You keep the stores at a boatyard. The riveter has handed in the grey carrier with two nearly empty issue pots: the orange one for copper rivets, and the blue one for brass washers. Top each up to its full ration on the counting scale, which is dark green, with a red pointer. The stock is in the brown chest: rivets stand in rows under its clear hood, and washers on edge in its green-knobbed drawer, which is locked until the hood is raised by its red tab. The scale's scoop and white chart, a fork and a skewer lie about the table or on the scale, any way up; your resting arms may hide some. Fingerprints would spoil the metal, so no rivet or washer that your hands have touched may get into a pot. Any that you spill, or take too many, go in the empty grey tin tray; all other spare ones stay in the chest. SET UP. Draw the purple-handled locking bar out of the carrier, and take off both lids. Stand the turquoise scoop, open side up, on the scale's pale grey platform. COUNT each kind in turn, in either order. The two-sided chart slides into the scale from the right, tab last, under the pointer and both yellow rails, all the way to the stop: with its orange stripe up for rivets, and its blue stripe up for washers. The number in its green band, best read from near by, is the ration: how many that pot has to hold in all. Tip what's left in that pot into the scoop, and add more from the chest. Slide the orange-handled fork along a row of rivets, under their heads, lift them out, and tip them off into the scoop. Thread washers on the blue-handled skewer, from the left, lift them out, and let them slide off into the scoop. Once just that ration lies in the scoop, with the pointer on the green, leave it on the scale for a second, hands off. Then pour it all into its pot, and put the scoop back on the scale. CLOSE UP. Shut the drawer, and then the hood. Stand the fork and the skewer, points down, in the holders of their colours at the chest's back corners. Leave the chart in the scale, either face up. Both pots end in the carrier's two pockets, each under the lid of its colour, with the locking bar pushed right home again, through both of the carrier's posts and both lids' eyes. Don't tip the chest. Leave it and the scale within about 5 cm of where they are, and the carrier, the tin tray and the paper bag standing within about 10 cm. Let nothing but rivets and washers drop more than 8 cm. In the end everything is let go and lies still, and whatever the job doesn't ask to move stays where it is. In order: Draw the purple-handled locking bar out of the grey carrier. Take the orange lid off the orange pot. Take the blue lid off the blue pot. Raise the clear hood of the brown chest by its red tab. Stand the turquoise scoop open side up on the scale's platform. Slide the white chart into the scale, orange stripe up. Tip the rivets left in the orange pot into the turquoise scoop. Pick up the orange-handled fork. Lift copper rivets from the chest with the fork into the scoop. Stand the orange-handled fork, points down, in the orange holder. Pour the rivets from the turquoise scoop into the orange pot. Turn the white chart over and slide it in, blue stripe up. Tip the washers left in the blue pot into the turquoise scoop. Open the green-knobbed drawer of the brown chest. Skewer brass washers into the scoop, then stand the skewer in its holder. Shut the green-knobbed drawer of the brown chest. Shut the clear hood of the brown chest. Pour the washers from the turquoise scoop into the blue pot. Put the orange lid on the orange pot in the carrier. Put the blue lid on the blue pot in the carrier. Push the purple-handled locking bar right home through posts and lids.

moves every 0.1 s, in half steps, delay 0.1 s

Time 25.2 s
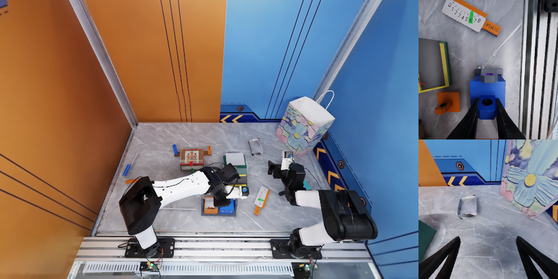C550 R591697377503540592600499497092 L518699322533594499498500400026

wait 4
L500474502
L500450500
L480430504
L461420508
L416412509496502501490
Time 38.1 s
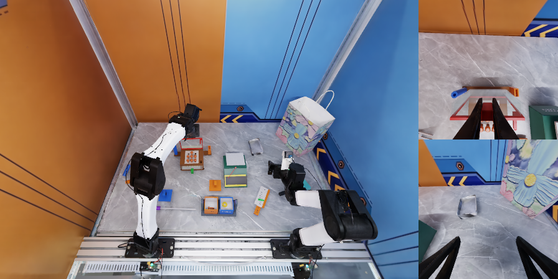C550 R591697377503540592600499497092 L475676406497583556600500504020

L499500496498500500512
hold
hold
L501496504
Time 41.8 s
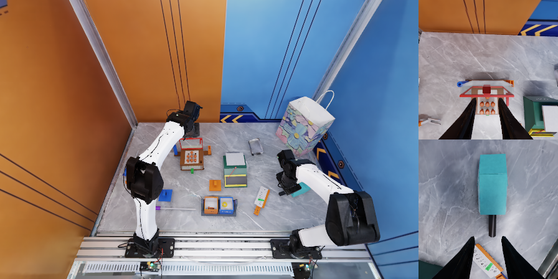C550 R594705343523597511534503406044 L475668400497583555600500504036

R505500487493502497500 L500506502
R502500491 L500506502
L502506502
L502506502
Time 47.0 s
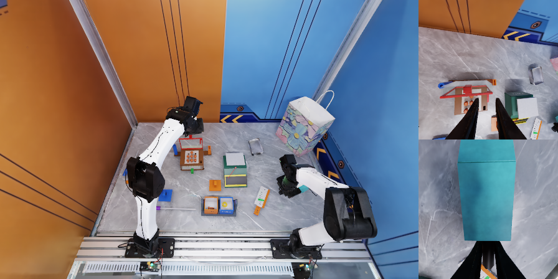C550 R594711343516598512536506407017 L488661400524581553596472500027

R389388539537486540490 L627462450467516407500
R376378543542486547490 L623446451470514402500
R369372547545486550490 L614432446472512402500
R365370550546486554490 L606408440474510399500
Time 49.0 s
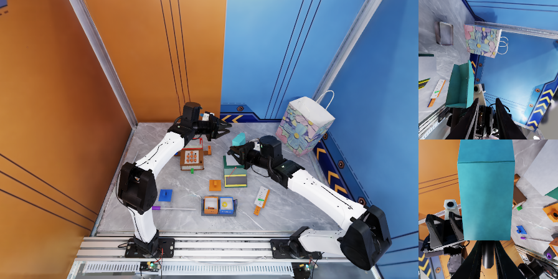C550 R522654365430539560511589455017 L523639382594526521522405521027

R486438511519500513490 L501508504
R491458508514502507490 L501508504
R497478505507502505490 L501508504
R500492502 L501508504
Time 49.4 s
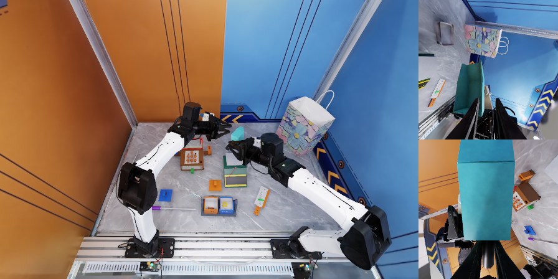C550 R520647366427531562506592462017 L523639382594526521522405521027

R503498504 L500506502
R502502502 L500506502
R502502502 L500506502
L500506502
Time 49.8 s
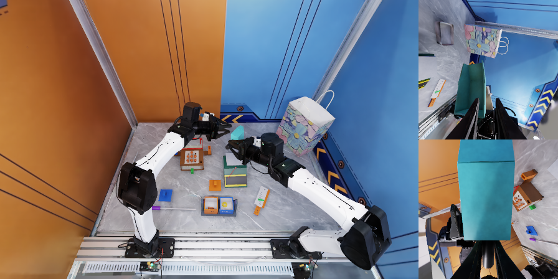C550 R520646366427530562505593462017 L523639382594526521522405521027

L500506502
L500506502
L501506504
L501504504
L500504502
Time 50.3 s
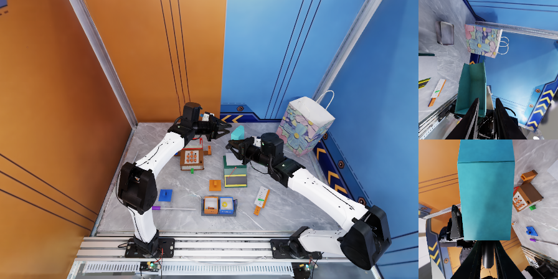C550 R520646366428530563505593463017 L522639382594526521522405521027

hold
hold
hold
L518506507
L535512511
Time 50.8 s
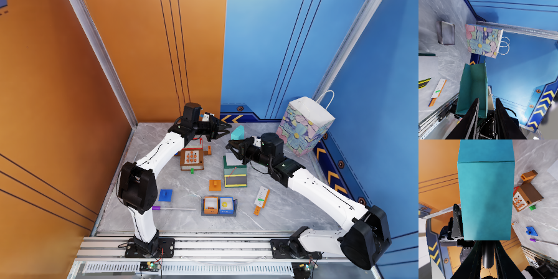C550 R520646366428530563505593463017 L523640382594527520522405522027

L552516516500500498500
L559508519
L551492520505498493500
L543484520505496493500
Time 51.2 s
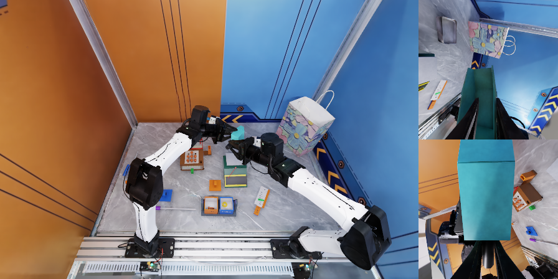C550 R521647366428530563505592462017 L531646383594529518524406524027

L526480517505496493500
L511480514503496495500
L504478509503496495500
L502474508503498495500
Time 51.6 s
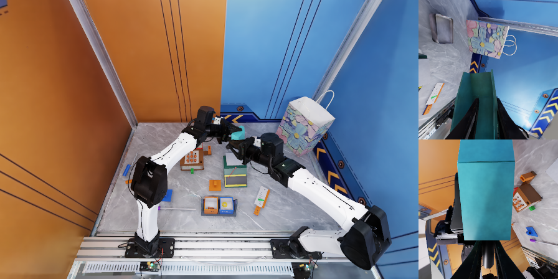C550 R521647367429530563505592462017 L535647383594528518524406523027

L502478508503498495500
L502478508503498495500
L501484504
L501490504
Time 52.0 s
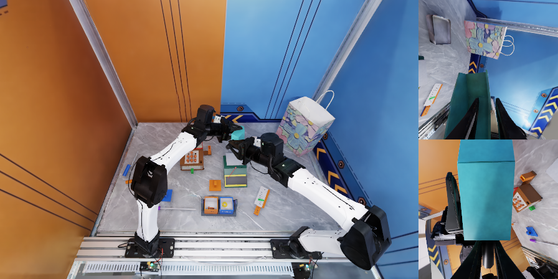C550 R521647366428530563505592462017 L535645384594527519523405522027

L501494504502498498473
L500496502502500498473
L500498502502500500491
hold
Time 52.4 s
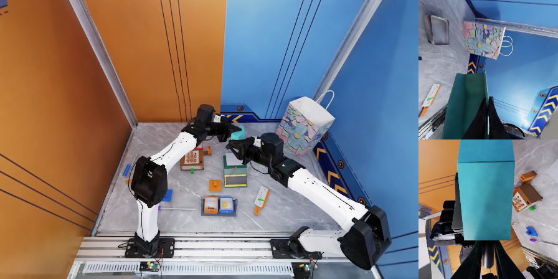C550 R521646366428530563505592462017 L535644384594526519522405522003

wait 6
R500500500500500500522
R500500500500500500522
R500500500500500500518
hold
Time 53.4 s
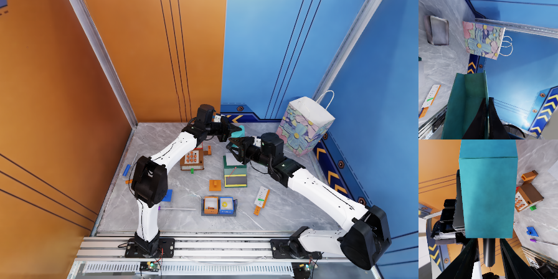C550 R520646366428529563505593463038 L535645385594526520522405522003

R502504500 L499494496
R502504500 L499496496
R522498487 L499496496
R540490476 L499496496
R554488467 L499496496
R558496464495504497500 L499496496
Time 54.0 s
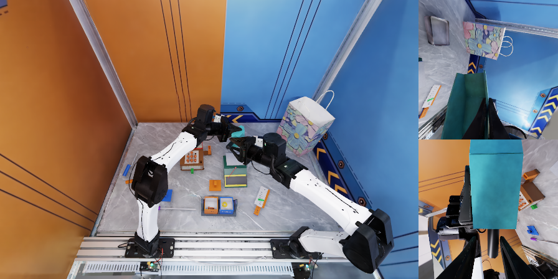C550 R522643364427527563504593465038 L536645385594526520522405522003

R560510482493508495500 L503512495511502516498
R561528498491512494500 L507528496525504534498
R588540521489524494500 L511550496540506555498
R611542535487532495500 L517580494547510572498
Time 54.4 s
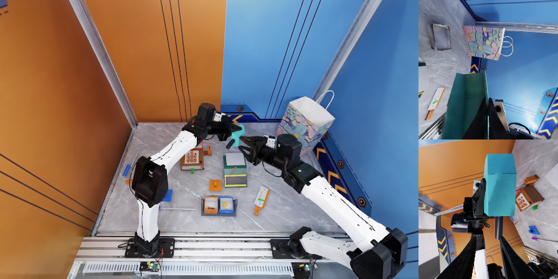C550 R532638362430525567502594467038 L536643385593530522528405512003

R635534544489542496500 L513614493548510586498
R644526548491544498500 L505632495550508594498
R648528548491546498500 L498634498550506596498
R649530550489546498500 L494624501554504597498
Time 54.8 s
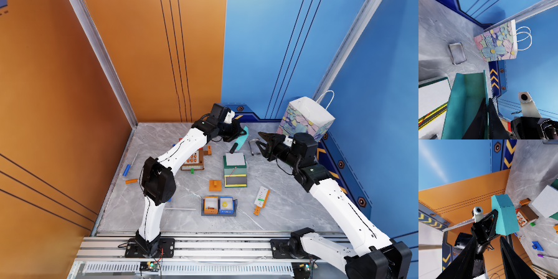C550 R557639372451526583493594467038 L542654383577556531563425481003

R640530545489542498500 L493612506558504596498
R629530545490540500500 L489606506560504596498
R602528539490530500500 L486602511562504596498
R578518531494524499500 L483598516562504596498
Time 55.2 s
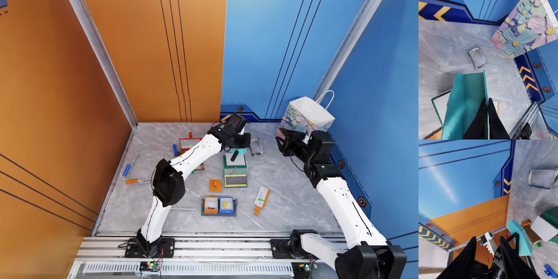C550 R578643378470529591486593466038 L546668380552572547584466459003

R545504520498514500500 L483594518562504596498
R525498511500508500500 L484594520564502595498
R514498507 L480596520550498574498
R512500508 L476598521533496554498
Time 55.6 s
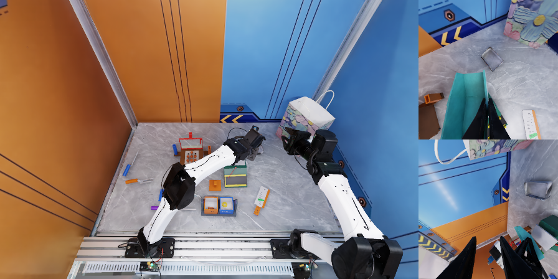C550 R582643380474530592484593466038 L549680380527570566585515450003

R511500506 L474584522519494533498
R511500506 L473570526514492520498
R509500506 L477550519508492511498
R507500505 L480536514506492509498
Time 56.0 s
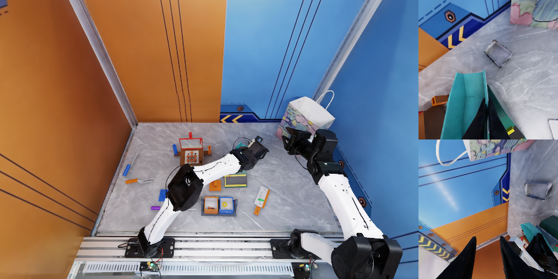C550 R583643380474530592484593466038 L547689381520568571582527451003

R504500501 L482526512504492507498
L482526510502492508498
L479530508500494508498
L479532506498494511498
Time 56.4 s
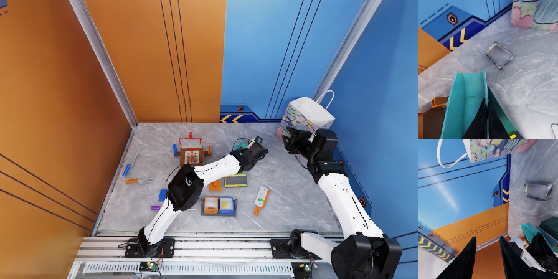C550 R583643381475530592484593466038 L548688382520566573583528452003

L480530504498494509498
L484526503498496509498
L488516500497498505522
L494506499498498502522
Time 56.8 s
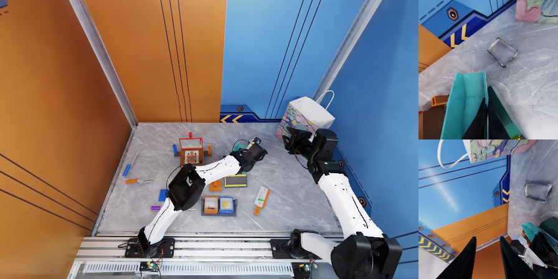C550 R584643381475530592484593466038 L546692382516566573583530453006

L496502499498500502516
L497502496
L499502496
L499502496
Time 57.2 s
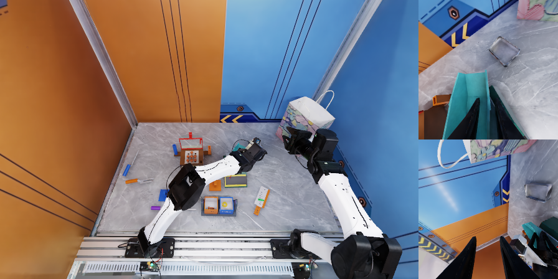C550 R584643381475530592484593466038 L545692383515566573583531454024

hold
hold
hold
hold
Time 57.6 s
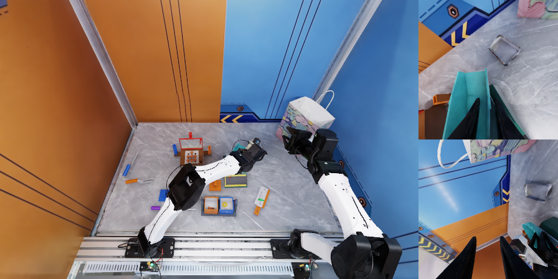C550 R584643381475530592484593466038 L545693382515567573583532454024

L504498499
L504498499
L504498499
L504498499
L504498499
L504498499
L504498499
L504498499
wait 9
R493520483491492494500 L496480482
R483540467481482487500 L491464463
R469574437465466477500 L483454455
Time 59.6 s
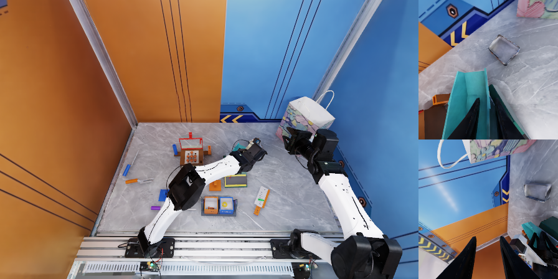C550 R583644379475533591485592463038 L545693382515568572582532453024

R456600415453450469500 L475440448502496500500
R444622395443438462510 L462434471504490499500
R437634382437430460510 L444438495504486501500
R435642372432428459506 L413446522504478507500
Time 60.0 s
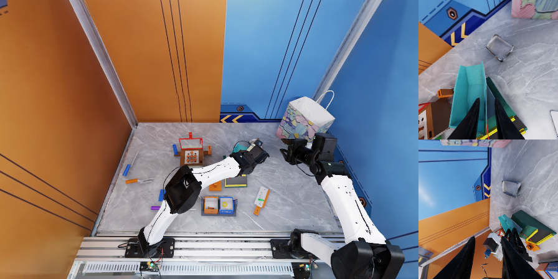C550 R579656369465553577506584446045 L544687376516568571581532451024

R437646370430428457500 L384448544503472514500
R440650365428428457500 L359454571502460510500
R448646364428430455500 L353456589502454502500
R456642362428432455500 L369470598507458494500
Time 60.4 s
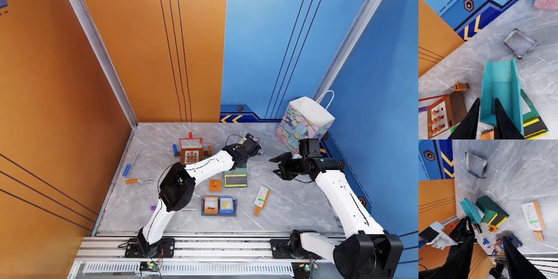C550 R569674353458580543542559431047 L530685384503570571585536461024

R462642361428432455500 L387488598508466490500
R470638363430438457500 L415500576508476490500
R477630366432442457500 L440510557508482490500
R490602388445454462500 L471516528505490493500
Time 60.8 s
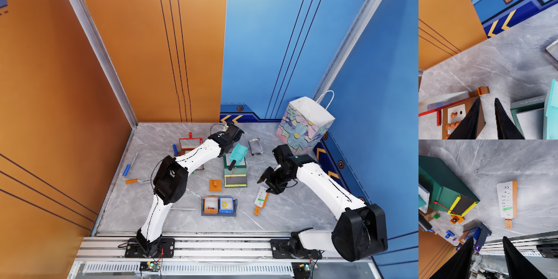C550 R560693336468595503574527438047 L512682399493568573592534478024

R498578409455464468500 L490516510
R511548434469480478500 L498514500
R516528450476488484500 L498514498
R518518458482494489500 L498516498
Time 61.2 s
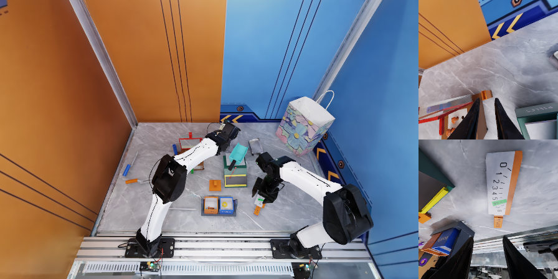C550 R557703328480597484586509449047 L510682402492567574593532481024

R516516458482496489500 L495516497
R516516458480496492500 L495514497
R516516458480496492500 L498508498
R513512465482496493500
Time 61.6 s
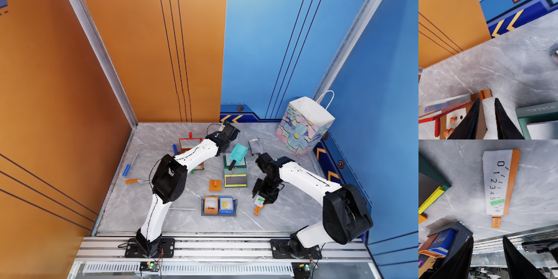C550 R558704326482597481586506450047 L510685401492567573593532481024

R509508476489498494500 L500496502
R504502487493498497500
R501500494
hold
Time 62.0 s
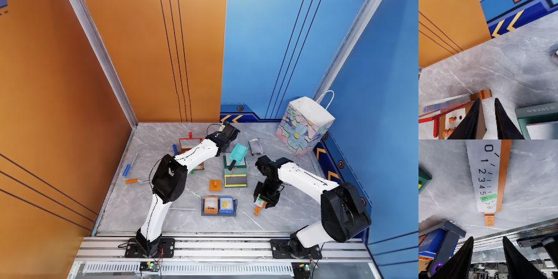C550 R559705323485596476587501451047 L510685401492567574593532481024

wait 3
R497516496
R494530491
R491544487498500502500
R488548492
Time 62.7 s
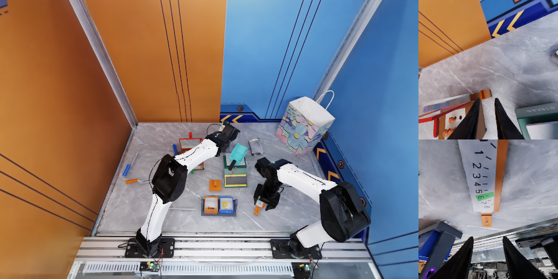C550 R559708320486595473588499452047 L510685401492567574593532481024

R485546499
R484544501505504505500
R482542504507504505500
R483542506505504505500
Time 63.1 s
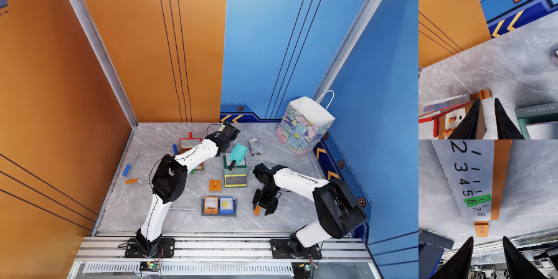C550 R559715318487595471588498453047 L510685401492567574593532481024

R483528507505504505500
R486514511505506505500
R486504513507506505500
R490502510505506505500
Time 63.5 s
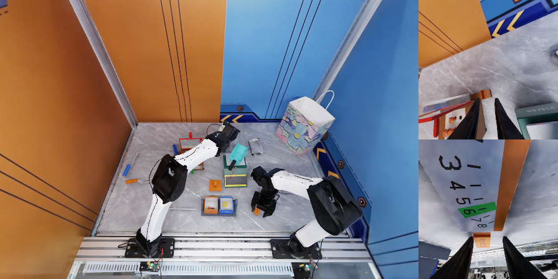C550 R558719317487595472588498453048 L510685401492567574593532481024

R491502506503504505500
R493500506503504504500
R493500506503504504460
R495500505503502504460
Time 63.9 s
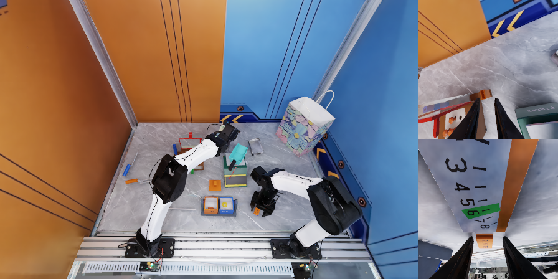C550 R557719318486595473588499452038 L510685401492567574593532481024

R498500502502502502472
R498500502502500502480
R498500502502500502480
R498500502502500502480
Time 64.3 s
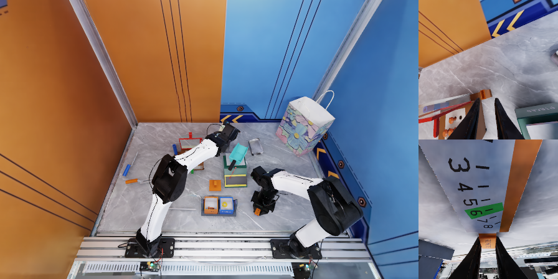C550 R557719318485595474587500452021 L510685401492567574593532481024

hold
hold
hold
hold
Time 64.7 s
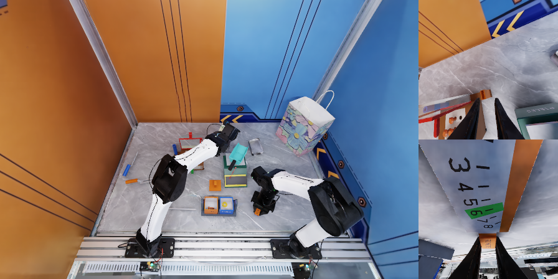C550 R557719318485595474587501452021 L510684401492567574593532481024

hold
R498476502 L505494473491510498500
R498452502 L509488445482518493500
R508438511502494498490 L512478398465532489500
R520432516502486491490 L514462356452542483500
R547440529504464481490 L518454337445548480500
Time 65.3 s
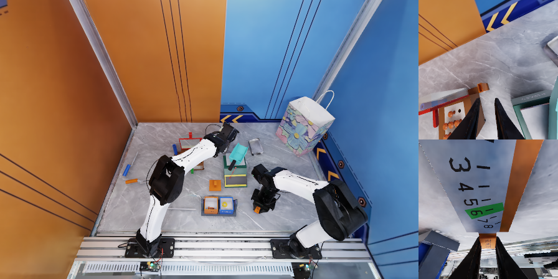C550 R556715320483596477588504452021 L510684394499574567592526472024

R575448538506444470490 L519462331441552481500
R596460552511422461490 L519488349447546488500
R609476556511408455490 L513508371452540493500
R612490551513398453490 L508518409465528499500
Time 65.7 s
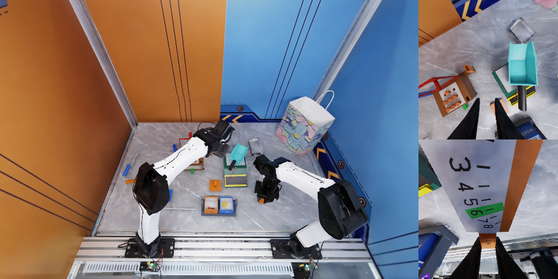C550 R563707329496599484597499474021 L512674375519586548587508450024

R611494553515394454490 L504516438477518498500
R603490557520392455490 L502508459487512498500
R598488562526392456490 L502504469494510499500
R588480564530392457490 L501500475496508499500
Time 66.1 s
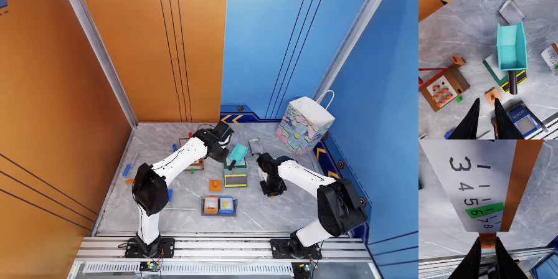C550 R578708337521598499594479526021 L512676369523590536583502444024

R578474572532392459490 L502498477498508500500
R568478576530394457490 L502496481
R559482580525394454490 L502498487
R550492578523394453490 L501502496
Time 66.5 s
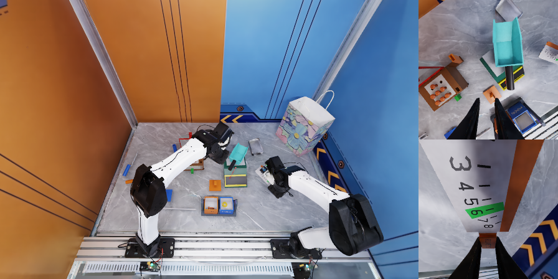C550 R587708343529593523571463559021 L512675366524591535581501442024

R541496580523394453490 L500504500
R533500575521398453490 L500504502
R524498577522400455490
R494490571515424464490
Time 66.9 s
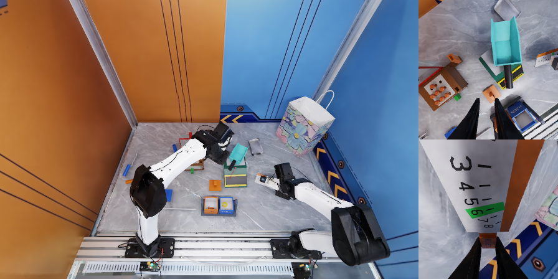C550 R594712349529585543528449582021 L512675366524591535581501441024

R468484564511446473490
R466480552509468484490
R481484537506484489490
R498478529507496493490
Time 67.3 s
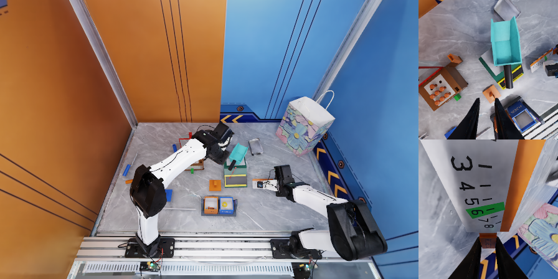C550 R591714354525581553499446584021 L512675366524591535581501441024

R503478524507498494490
R502480522505500495490
R502482520505500495490
R502486518
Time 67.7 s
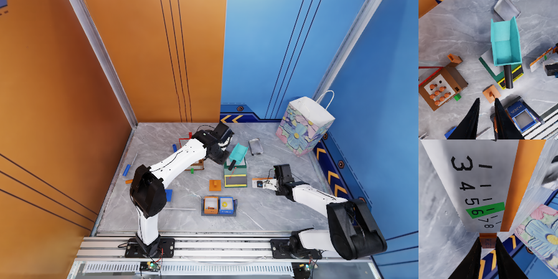C550 R591712356525580554497445583021 L512675366524591535581501441024

R502494508
hold
hold
hold
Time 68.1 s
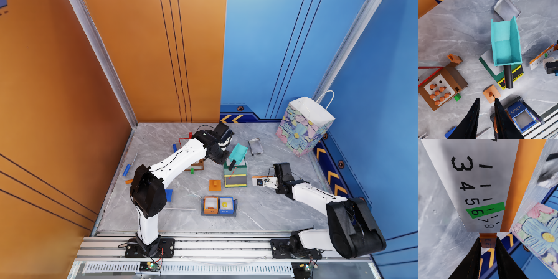C550 R591711357527579555497443582021 L512675366524591535581501441024

R490500502
R482502502
R476502503
R476504501
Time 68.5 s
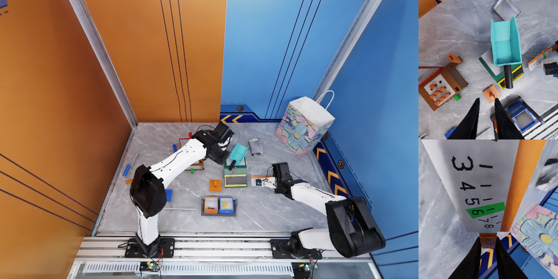C550 R589711358526579556495444582021 L512675366524591535581501441024

R485502499500506502490
R495502497500506502490
R503502495498506502490
R505502495498506502490
